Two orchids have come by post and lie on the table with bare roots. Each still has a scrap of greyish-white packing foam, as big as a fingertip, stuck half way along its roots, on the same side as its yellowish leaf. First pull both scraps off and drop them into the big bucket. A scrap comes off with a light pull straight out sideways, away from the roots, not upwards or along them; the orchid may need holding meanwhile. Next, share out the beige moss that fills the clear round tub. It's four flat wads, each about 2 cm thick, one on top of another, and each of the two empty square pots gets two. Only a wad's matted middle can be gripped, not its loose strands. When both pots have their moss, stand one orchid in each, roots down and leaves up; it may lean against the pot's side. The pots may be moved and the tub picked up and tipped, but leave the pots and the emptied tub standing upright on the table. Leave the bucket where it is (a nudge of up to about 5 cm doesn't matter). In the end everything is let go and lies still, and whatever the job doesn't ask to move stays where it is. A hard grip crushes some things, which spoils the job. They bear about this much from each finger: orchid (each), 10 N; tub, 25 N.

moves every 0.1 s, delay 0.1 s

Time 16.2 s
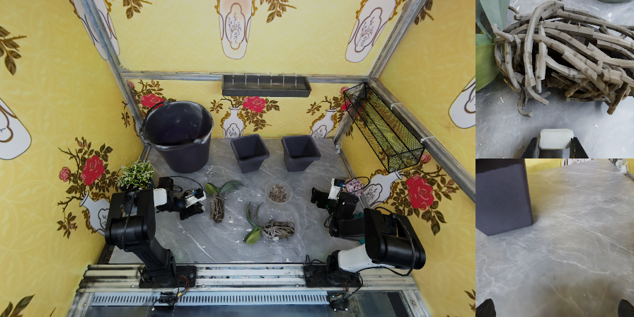C549 R607699372503541591598514490093 L467707353572567519526499404024

L497443513502501497500
L497442511501501497500
L498448506499501497500
L500468498497501496500
L501481494497501496500
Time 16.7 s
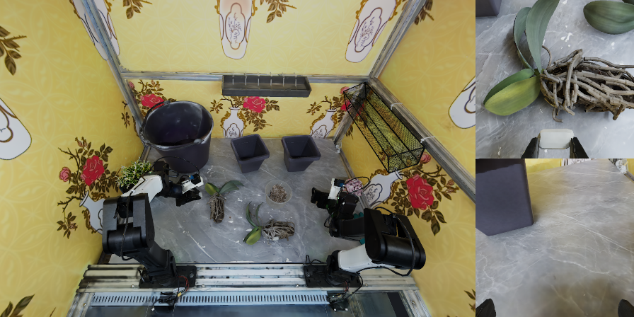C549 R607699372503541591598514490093 L466690361572567521526502403024

L502489493498501496500
L501490497500501496500
L501489500502500497500
L501489501503500497500
L501490502503500497500
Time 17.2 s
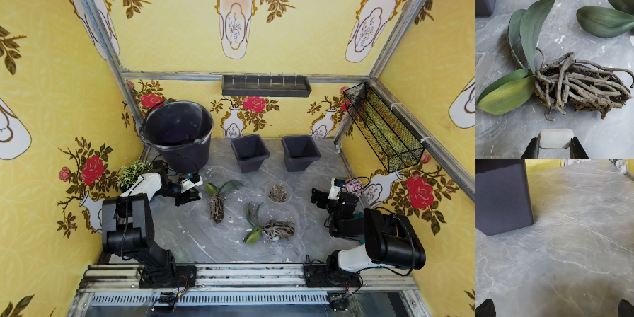C549 R607699372503541591598514490093 L466689359573567517525498403024

L501492502503500498500
L501495502
L500498500
hold
hold
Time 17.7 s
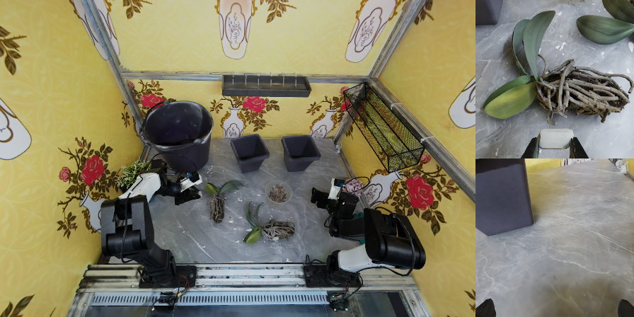C549 R607699372503541591598514490093 L466687359574564519525499403024

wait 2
L498488506500498500500
L495476512500495499500
L492457520500491499500
L490446524500488498500
L490441524498486497500
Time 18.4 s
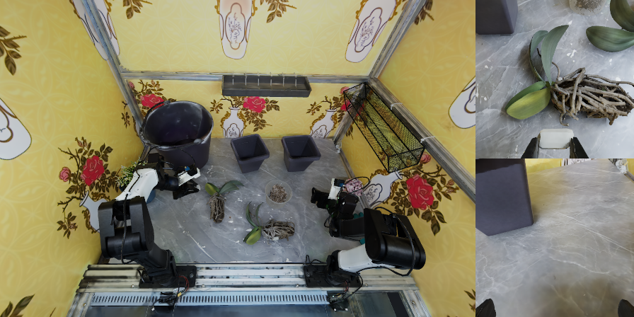C549 R607699372503541591598514490093 L464678364573564525529504404024

L490441524496485496500
L490443523495484495500
L490444524494484494500
L489448526493483494500
L487452530492483494500
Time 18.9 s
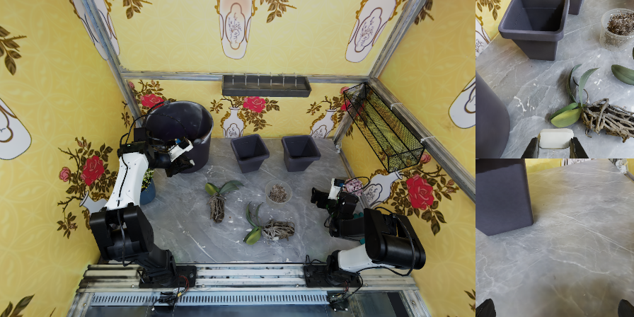C549 R607699372503541591598514490093 L460649375570559541545509411024

L484461539492481494500
L479468546492480494500
L477484549492481495500
L475496550493482496500
L476505549493483497500
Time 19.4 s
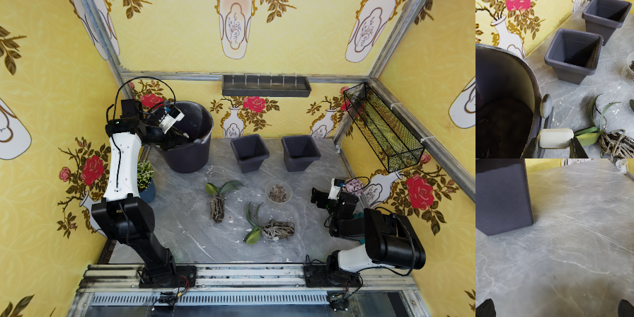C549 R607699372503541591598514490093 L455629390566554553560505420024

L476509550495483499500
L476510549498485500500
L477511546499486500500
L479511541500488501500
L482509534500490501500
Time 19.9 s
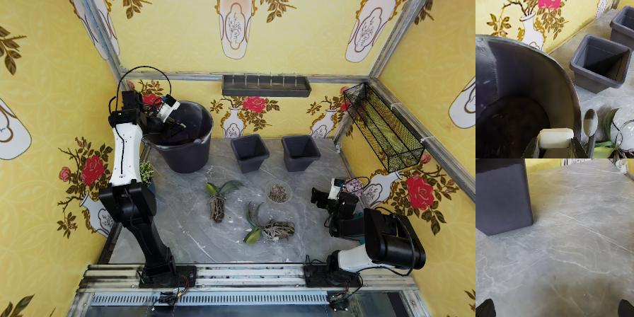C549 R607699372503541591598514490093 L450630404560554558570498429024

L484508530501491502500
L485508527501492502500
L485509526501492502500
L486510526501493502500
L486511525501493502500
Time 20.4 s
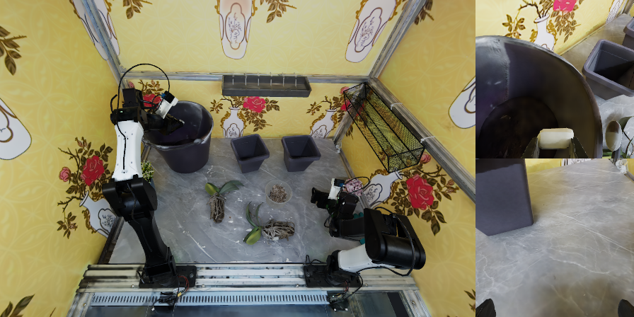C549 R607699372503541591598514490093 L448631410558554561574497433024

L486510525501493502500
L486510524501493502500
L486509524501493502500
L488509520501494502500
L489508518501494503500
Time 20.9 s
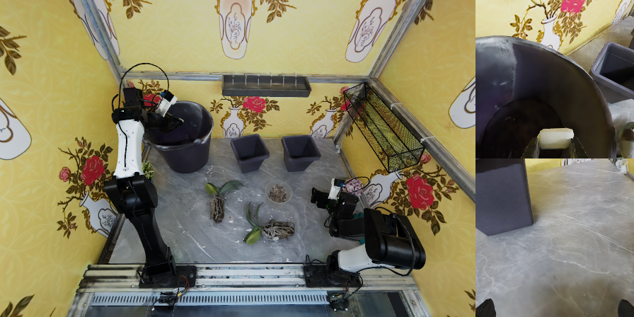C549 R607699372503541591598514490093 L446632413557553563576497435024

L490508516501495503516
L490508515501495503516
L491508515501495503509
L491509515500495502500
L492508513500496502500
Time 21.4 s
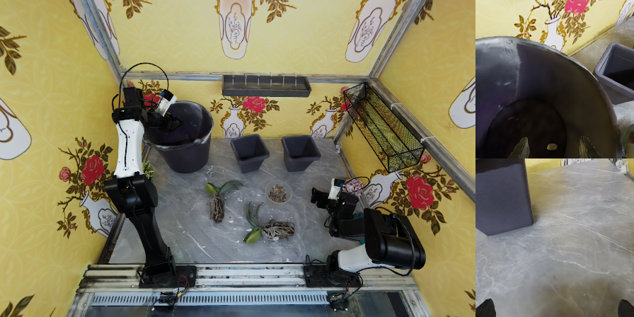C549 R607699372503541591598514490093 L445632415555554564577498436039

L495506509
L497502504
L500497501
L501497500
L501497499
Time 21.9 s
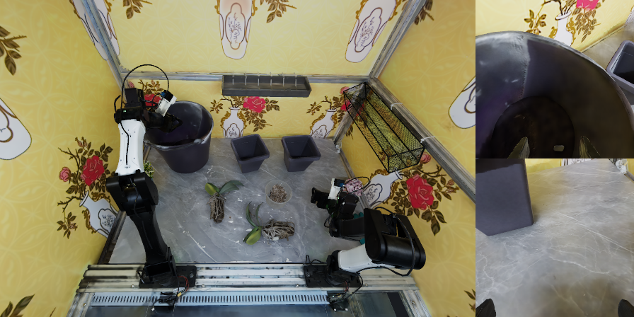C549 R607699372503541591598514490093 L443635418552555566579499439039

L502498499
L502500499
L502501499
L502501499
L501501499
hold
hold
L501501499
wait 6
L512498489499499500500
L522496479499497500500
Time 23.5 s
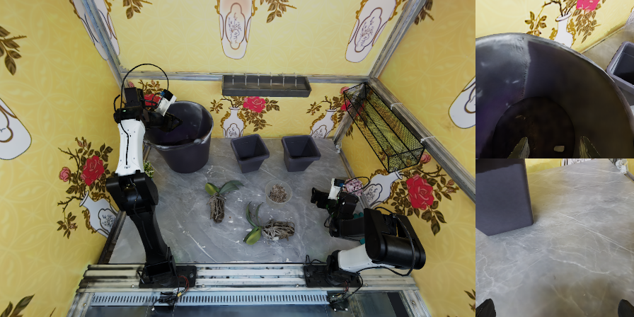C549 R607699372503541591598514490093 L443634418552555566579499439039

L530492470499494500500
L534478467503493502500
L531471469506491503500
L519477480506491503500
L516487482504490502500
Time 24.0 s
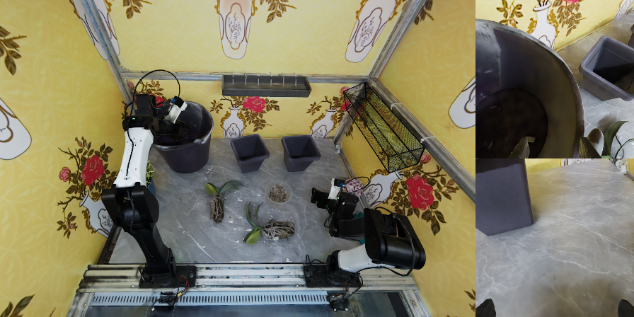C549 R607699372503541591598514490093 L456634405550558564580495441039

L517495481502489502500
L523499475501489502500
L518492480503491502500
L516489481504490501500
L516494480504489501500
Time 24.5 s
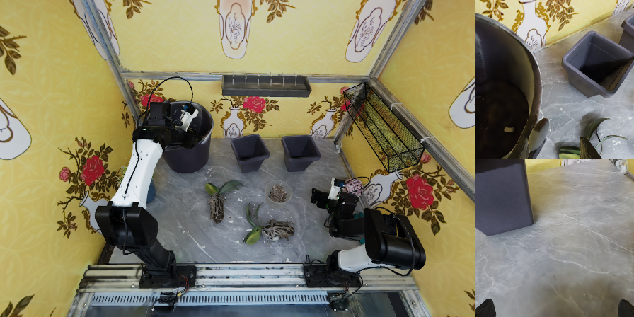C549 R607699372503541591598514490093 L467634395546560566584495446039

L521502475502488501500
L517499480503490501500
L514497482504488501500
L513500483504487501500
L518506477503487501500
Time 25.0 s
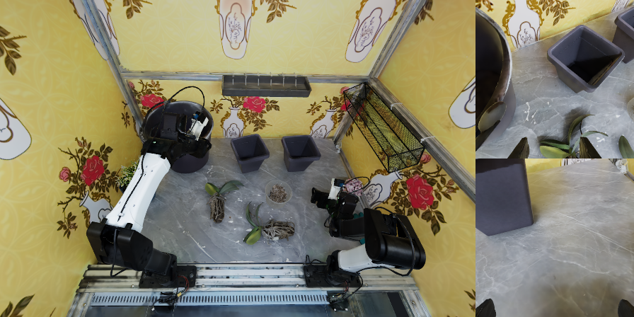C549 R607699372503541591598514490093 L476637384540562567587496451039

L513502483504489500500
L510501484504488499500
L512502484505487499500
L518506478504487500500
L513502483504489499500
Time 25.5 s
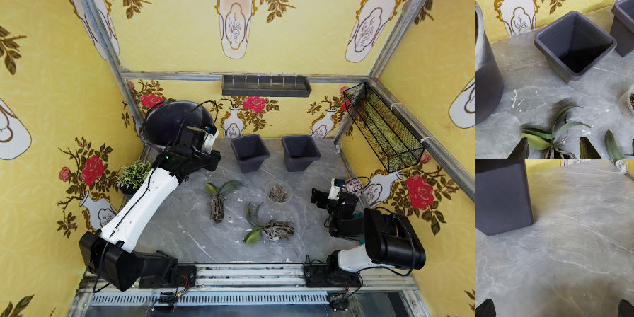C549 R607699372503541591598514490093 L487643373535564568590496457039

L510501485504487499500
L510503484504485499500
L517507477504486499500
L511504483504487499500
L507504485504485499500
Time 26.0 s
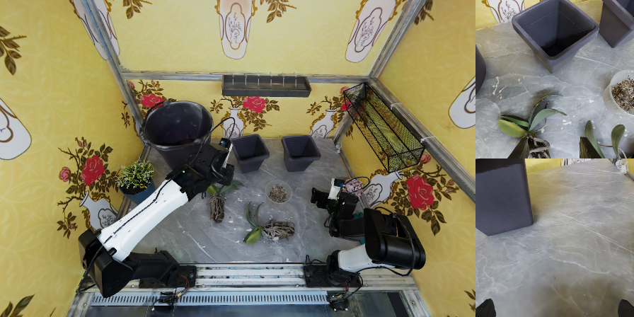C549 R607699372503541591598514490093 L498648362531566568592497461039

L508504484504485499500
L514510477503485499500
L508511483502487500500
L507514485502486501500
L508516483501485502500
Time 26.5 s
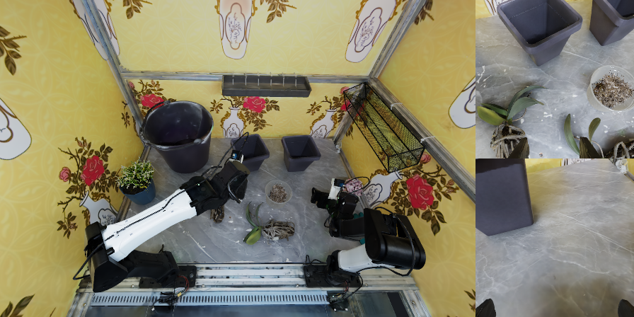C549 R607699372503541591598514490093 L507650352528565571594495468039

L514518477501485502500
L509513483502487502500
L508508485503486501500
L510502484504486499500
L516504479504486499500
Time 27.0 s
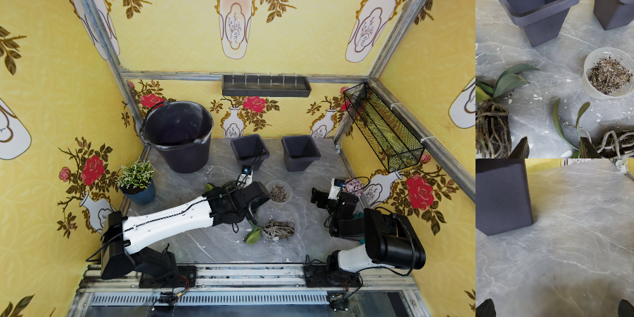C549 R607699372503541591598514490093 L515658343520568570597497476039

L510504484504488500500
L508505486504487500500
L510504484505487500500
L516505479505487500500
L511505483505489501500
